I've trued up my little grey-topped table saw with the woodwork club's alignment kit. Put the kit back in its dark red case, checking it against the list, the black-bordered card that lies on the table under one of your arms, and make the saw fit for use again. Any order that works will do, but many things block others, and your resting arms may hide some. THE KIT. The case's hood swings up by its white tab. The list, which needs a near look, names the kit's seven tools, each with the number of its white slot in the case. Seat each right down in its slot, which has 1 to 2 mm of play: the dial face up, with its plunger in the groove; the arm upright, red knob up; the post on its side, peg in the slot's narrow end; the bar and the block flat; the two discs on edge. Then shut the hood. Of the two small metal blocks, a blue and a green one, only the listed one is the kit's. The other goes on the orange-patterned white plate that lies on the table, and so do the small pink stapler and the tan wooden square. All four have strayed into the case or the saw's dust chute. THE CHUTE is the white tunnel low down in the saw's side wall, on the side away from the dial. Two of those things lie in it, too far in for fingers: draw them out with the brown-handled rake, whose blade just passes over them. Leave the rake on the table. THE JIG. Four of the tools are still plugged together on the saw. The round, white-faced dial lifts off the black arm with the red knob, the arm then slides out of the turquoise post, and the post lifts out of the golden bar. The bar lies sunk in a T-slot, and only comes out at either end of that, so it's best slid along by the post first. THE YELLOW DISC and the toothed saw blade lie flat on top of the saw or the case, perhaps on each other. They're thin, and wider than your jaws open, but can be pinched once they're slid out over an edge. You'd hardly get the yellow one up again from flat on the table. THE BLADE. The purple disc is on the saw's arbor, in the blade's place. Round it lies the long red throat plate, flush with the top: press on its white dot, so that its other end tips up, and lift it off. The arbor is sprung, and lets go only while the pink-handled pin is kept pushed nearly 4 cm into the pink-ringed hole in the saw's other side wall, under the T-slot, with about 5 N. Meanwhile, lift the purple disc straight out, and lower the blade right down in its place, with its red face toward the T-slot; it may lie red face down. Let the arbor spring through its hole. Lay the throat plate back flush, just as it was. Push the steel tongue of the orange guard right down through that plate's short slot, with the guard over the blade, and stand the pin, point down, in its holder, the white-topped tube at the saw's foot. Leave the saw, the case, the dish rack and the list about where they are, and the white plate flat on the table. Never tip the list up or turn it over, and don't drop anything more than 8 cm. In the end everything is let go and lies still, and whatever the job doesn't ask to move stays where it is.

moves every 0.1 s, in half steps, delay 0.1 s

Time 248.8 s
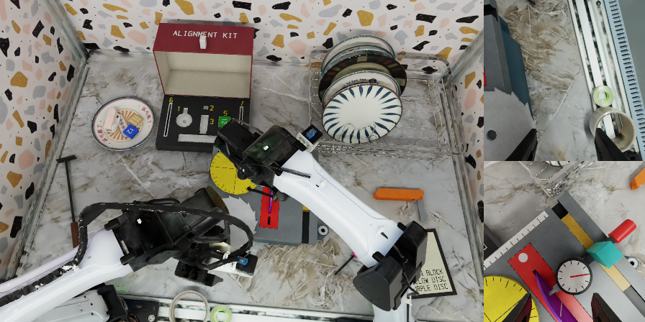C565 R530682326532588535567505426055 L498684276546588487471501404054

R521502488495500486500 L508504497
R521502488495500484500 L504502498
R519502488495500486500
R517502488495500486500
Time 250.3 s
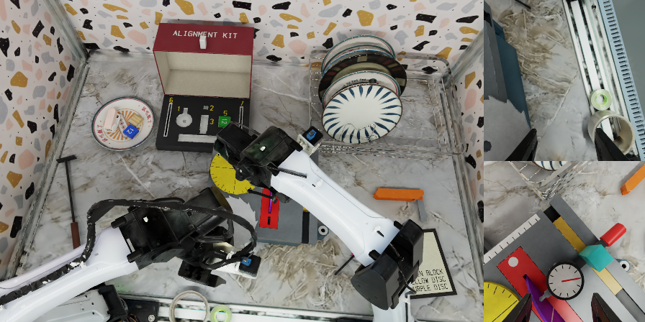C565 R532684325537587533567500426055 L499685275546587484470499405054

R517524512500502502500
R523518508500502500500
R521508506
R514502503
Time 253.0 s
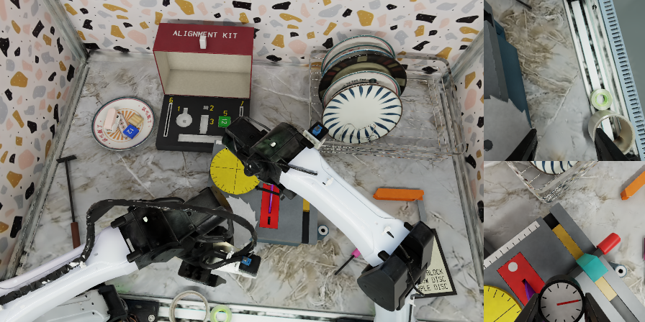C565 R534681326534588533571500429041 L499684276546587484470499405054

R443474465478428522490
R438470463480418526490
R438470461484406528490
R440476459486396527490
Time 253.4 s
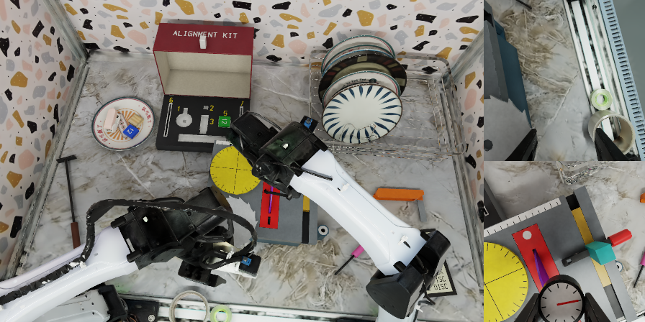C565 R529677322517593531588499453041 L499684276546587484470499405054

R446478463492390527490
R453478468498386526490
R465478473506386526490
R478476476512386525490
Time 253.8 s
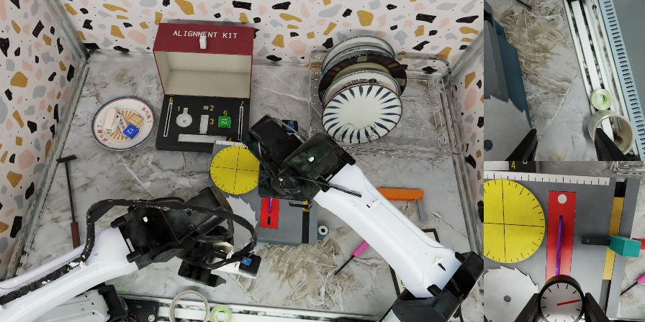C565 R525675316495596527600506499041 L499684276546587485470499405054

R486476477520388524490
R492476477524388524490
R498482474530390521490
R501486472534392519490
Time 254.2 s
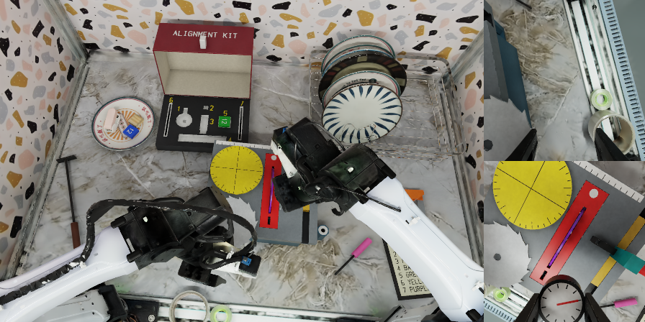C565 R529673311477594523589511545041 L499684276546587485470499405054

R507496465538396519490
R511502463540400518490
R510512461538408519490
R509518463538416517490
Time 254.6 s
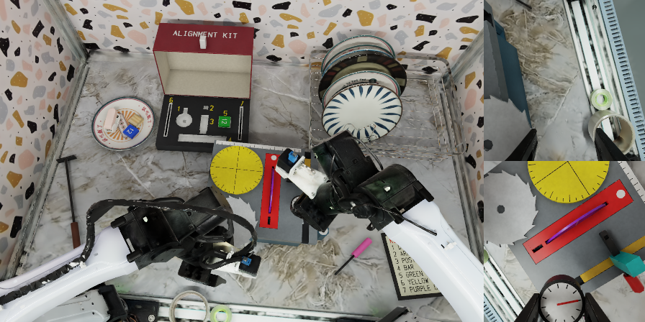C565 R536675305464591520561506579041 L499684276546587485470499405054

R503532466530432515490
R501542470523444514490
R494540476513464513490
R491536485505480512490
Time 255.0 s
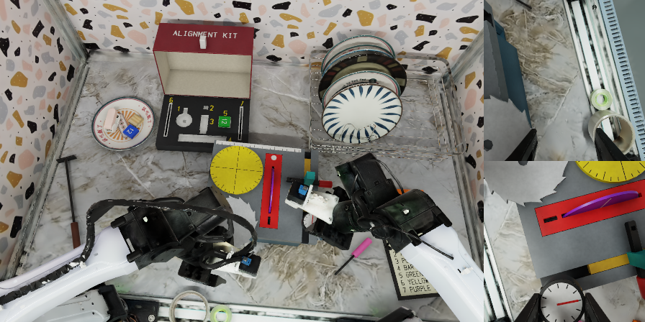C565 R542683298459590517537500593041 L499684276546587485470499405054

R482516496505486514490
R480504502505490514490
R478494504505490516490
R478492502505492516490
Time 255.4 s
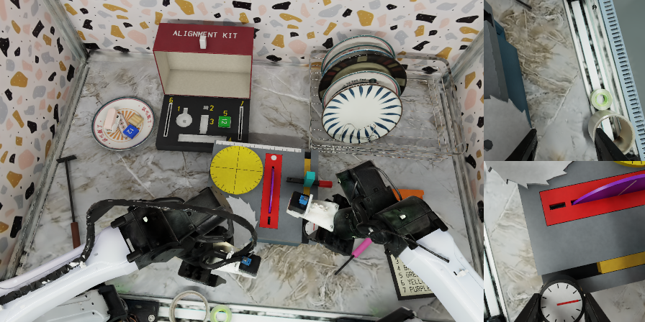C565 R543687296459590515534499594041 L499684276546587485470499405054

R478492502505492516490
R478494500505492514490
R482494500503492512490
R486496499503494508490
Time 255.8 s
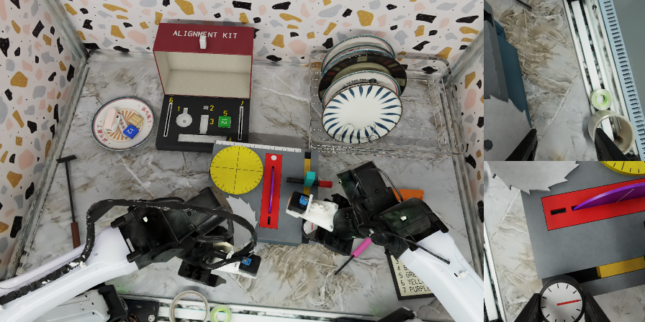C565 R541687296456588516532499595041 L499684276546587485470499405054

R490496499501496506490
R496500500
hold
hold
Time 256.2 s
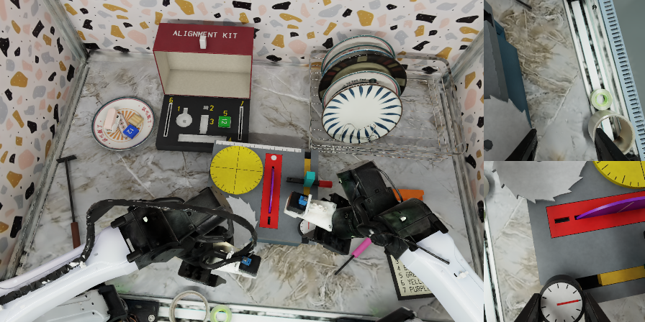C565 R540686296452586516530499595041 L499684276546587485470499405054

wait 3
R502506500
R502510500496500496490
R500512500494500497490
R500514502494500497490
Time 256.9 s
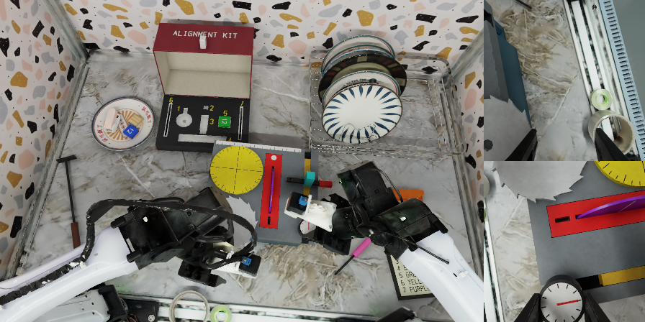C565 R540687296452587515530500595041 L499684276546587485470499405054

R500516502493500495490
R500516502493500495490
R500518502491500495490
R500518502491502495490
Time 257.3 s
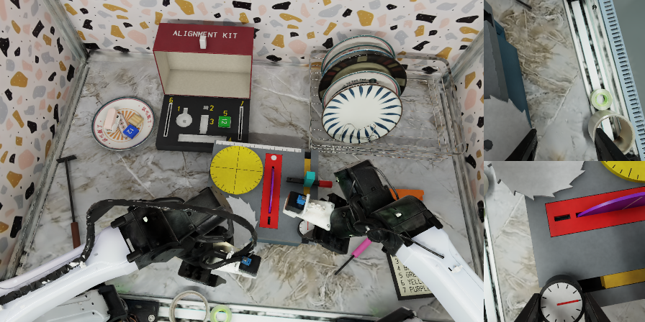C565 R540688297453588513530502595041 L499684276546587485470499405054

R500518502493502495490
R500516502493500495490
R500512502494500497490
R500510502496500496490
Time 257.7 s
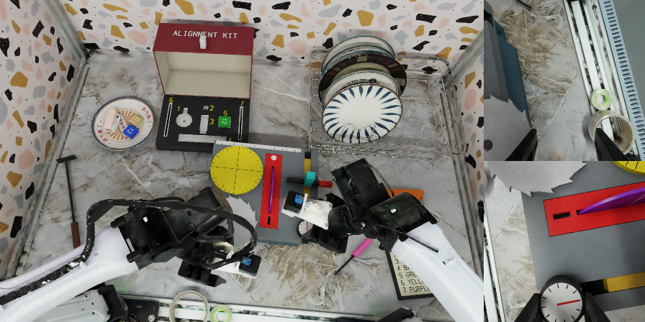C565 R540690297455588510530504595041 L499684276546587485470499405054

R500506502
hold
hold
hold
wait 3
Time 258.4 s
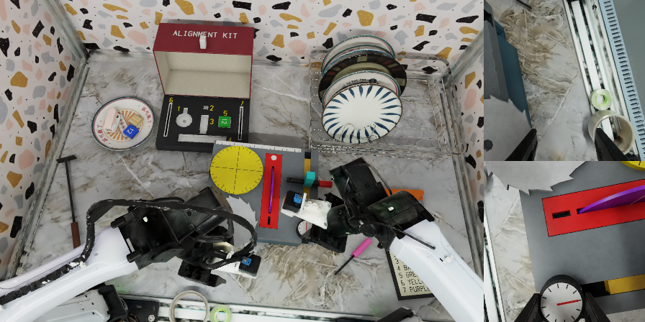C565 R540691297455589510530505595041 L499684276546587485470499405054

hold
R502504500
R502504498
R504504500
R504504500500502498514
R504504500500502498510
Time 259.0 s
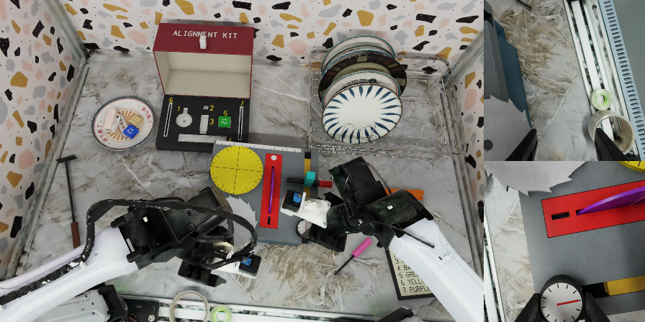C565 R539691297455589509530505595041 L499684276546587485470499405054

R502502498500502498509
R502498498
R500496496
R500494496
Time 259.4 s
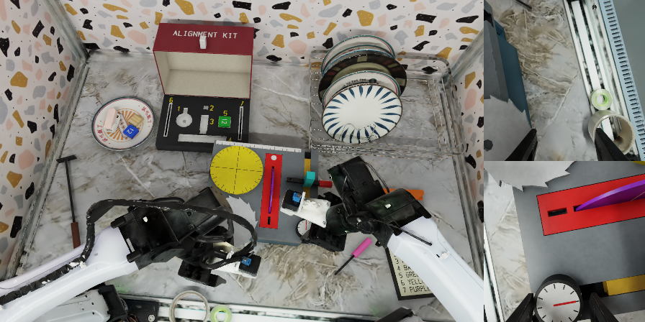C565 R540692298457590509531505595051 L499684276546587485470499405054

R500494496
R500492498
R498494498
hold
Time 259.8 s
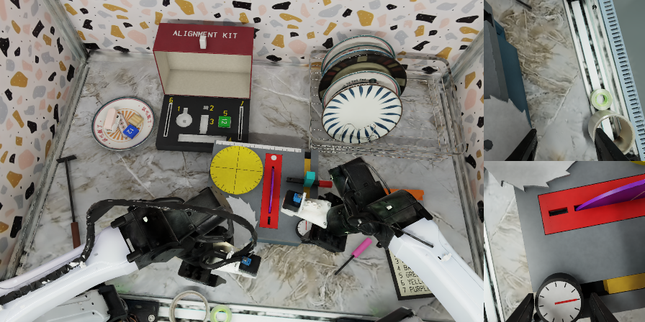C565 R540692297456589510531505595051 L499684276546587485470499405054

hold
hold
R509486487494498499500
R518472474488496495500
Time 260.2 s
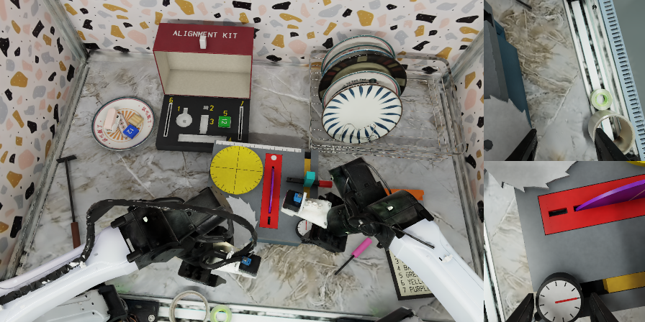C565 R540691297456589510532505595051 L499684276546587485470499405054

R526448476493488495500
R529426487503482494500
R555434527513472489481 L502480502
R580450559516466480481 L506462501496500500500
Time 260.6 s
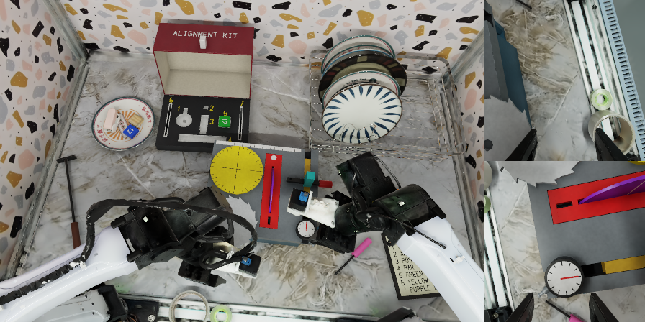C565 R544685296459591508529505596047 L499684276546587485470499405054

R602486585512464475489 L547442530496500496500
R611516592505462469500 L583438553495498494500
R611530576499464472500 L617464574493500493500
R608528564498466476500 L628486585493500493500
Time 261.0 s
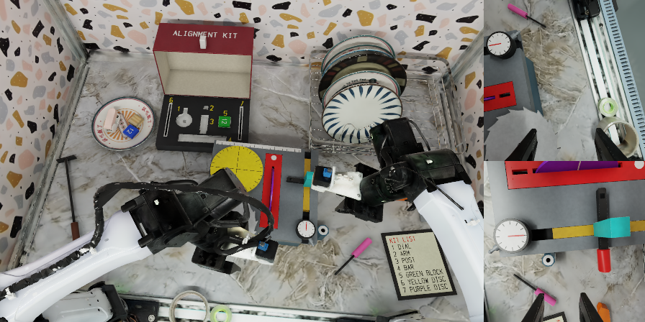C565 R559682310466594509520498598032 L509675282549586486470501405054

R597520547496472482500 L620512579493498493500
R588516536495478486500 L615524576495498492500
R566512524495486490500 L595534556495500492500
R550508518493492495500 L586540544495500492500
